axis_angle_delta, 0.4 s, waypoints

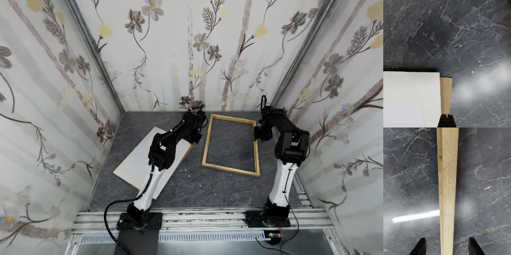R 432 -373 65, 0 0 -100, -23 -97 0, 37. L 416 53 63, 7 3 -100, -50 -86 -6, 0. Camera -137 74 880, 64 -2 -77, -2 -100 1

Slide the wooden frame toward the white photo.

right rotation: -0.29 -0.14 -0.95 0.3
left position: -0.4 0.5 -1.8; rotation: 0.65 0.71 0.27 3.3; gripper: 0.0
